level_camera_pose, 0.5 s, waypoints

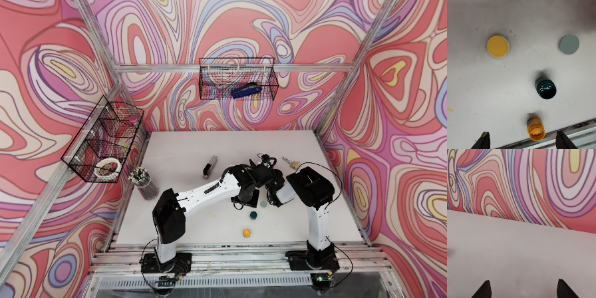R 170 797 581, -35 3 94, 94 -1 35, 59. L 92 752 326, 12 99 13, 96 -8 -28, 53. Camera 892, 0 77 64, 100 0 0
R543699395465503594594499535059 L523688332512599513596492472053

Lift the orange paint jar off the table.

R543699395465503594594499535060 L526705308499600499598500480054
